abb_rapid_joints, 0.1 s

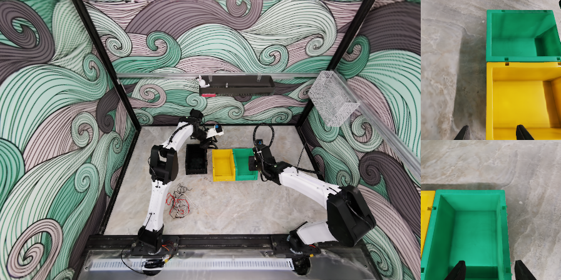R joints 28 84 49 -13 18 19, 363 -166 136, 72 4 -69, 4 -100 -1, 46. L joints -17 138 128 -62 42 63, 467 33 135, 1 -71 -70, -100 -3 2, 44. Camera -129 61 880, 64 0 -76, 0 -100 0
T_ROB_R: MoveAbsJ [28.5,83.7,49.4,-13.3,17.8,19.4], vmax, fine, tool0;
T_ROB_R: g_MoveTo 46.0;
T_ROB_L: MoveAbsJ [-17.5,137.8,127.5,-62.0,42.4,62.7], vmax, fine, tool0;
T_ROB_L: g_MoveTo 44.3;

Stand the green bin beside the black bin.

T_ROB_R: MoveAbsJ [27.1,81.1,47.5,-13.4,16.5,18.4], vmax, fine, tool0;
T_ROB_R: g_MoveTo 46.2;
T_ROB_L: MoveAbsJ [-17.5,138.0,127.9,-62.4,42.5,63.0], vmax, fine, tool0;
T_ROB_L: g_MoveTo 44.0;
